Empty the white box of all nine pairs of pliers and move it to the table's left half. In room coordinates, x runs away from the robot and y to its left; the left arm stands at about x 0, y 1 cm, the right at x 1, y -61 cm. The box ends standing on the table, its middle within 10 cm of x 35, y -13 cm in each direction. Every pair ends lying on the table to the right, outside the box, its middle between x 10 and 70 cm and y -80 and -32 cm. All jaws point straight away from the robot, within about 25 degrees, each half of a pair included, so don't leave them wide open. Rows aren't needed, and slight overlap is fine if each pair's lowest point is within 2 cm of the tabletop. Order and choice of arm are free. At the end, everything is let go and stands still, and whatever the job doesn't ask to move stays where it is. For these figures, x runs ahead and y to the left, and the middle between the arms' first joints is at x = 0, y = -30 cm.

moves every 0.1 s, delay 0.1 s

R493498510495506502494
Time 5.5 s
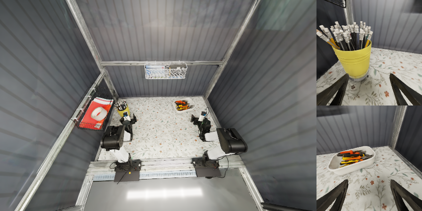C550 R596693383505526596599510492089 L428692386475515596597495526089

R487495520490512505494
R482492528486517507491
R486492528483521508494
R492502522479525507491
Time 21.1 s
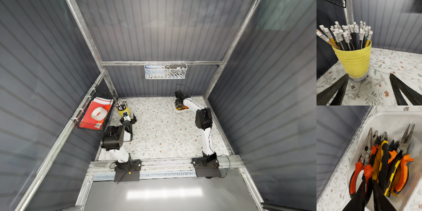C550 R561698426517582555557537427014 L428692386475515596597495526089

R477470482507482504490
R475474479506481504490
R472478478505479504490
R477483480504481503490
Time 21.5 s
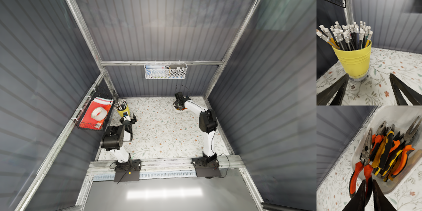C550 R555694418505581558568540439014 L428692386475515596597495526089

R474482477504480503490
R472480475505478503490
R476480478505481503490
R473480476504479504490
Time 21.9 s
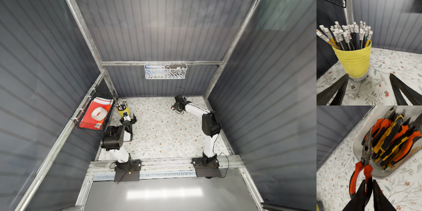C550 R548695408494583556578539452014 L428692386475515596597495526089

R471481476504478504490
R477484479504482504490
R476490477504479504490
R475494477504476504490
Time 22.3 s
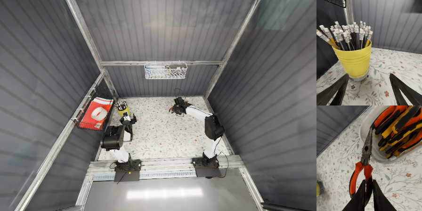C550 R542694400482583553585540466014 L428692386475515596597495526089

R476501477503473504490
R475506479503471505490
R477512485503470505490
R480518489504469506490
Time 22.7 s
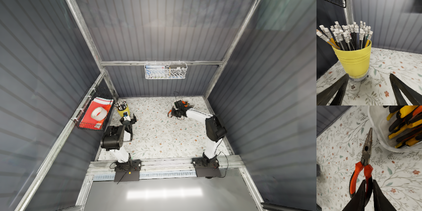C550 R537700391470584545591540485014 L428692386475515596597495526089

R484520495504472506490
R488524499503476505490
R492526501502480504490
R493522501502484504490
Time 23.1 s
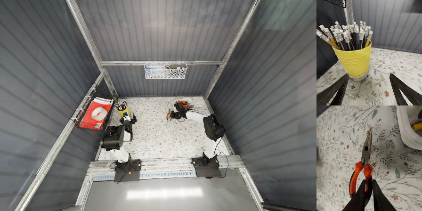C550 R534707389458583536590542508014 L428692386475515596597495526089

R494516500502488504490
R494511501502492504490
R495510501502495504490
R496510501501496504490
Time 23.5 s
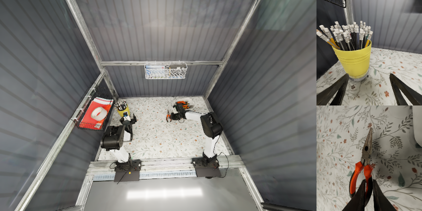C550 R533712388455583533589543516014 L428692386475515596597495526089

R497511500501497503490
R498511500500497503490
R498511500501498503490
R498508501500498503490
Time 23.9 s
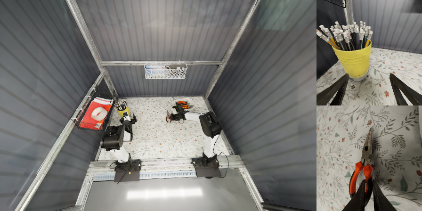C550 R533715388454582533589543517014 L428692386475515596597495526089

R499505500500498503490
R498502501500498503490
R498501501501498503490
R498501501501498503490
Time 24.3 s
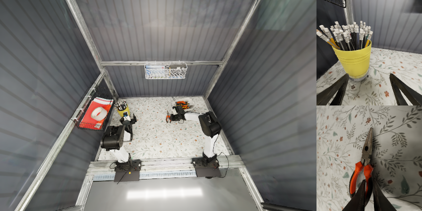C550 R533717388454583533589543517014 L428692386475515596597495526089

R498501501500498503490
R499502500500498503490
R499502499
R499501499
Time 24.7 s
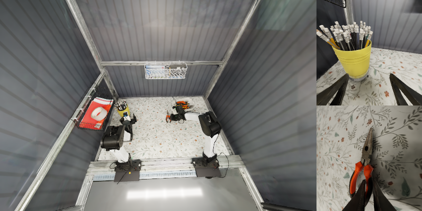C550 R532717389452581533588544519014 L428692386475515596597495526089

hold
hold
hold
hold
